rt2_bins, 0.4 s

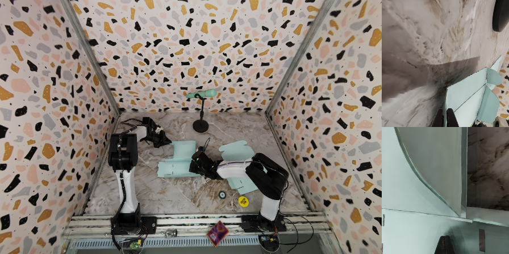R 294 27 16, 49 42 -77, 4 -89 -46, 0. L 446 172 45, 15 -74 -65, 23 -62 75, 3. Camera -129 63 868, 65 -3 -76, -2 -100 2

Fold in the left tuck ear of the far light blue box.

0 128 128 128 128 128 128 255 129 128 130 155 129 121 248
